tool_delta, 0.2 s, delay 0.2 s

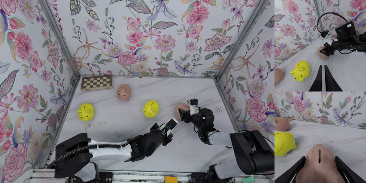R 288 786 509, -27 35 90, 96 2 29, 74. L 153 679 349, 65 20 73, 69 25 -68, 8. Camera 884, -1 77 64, 100 1 0

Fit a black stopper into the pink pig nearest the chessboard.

R498502500499499499461 L500500500500500500499
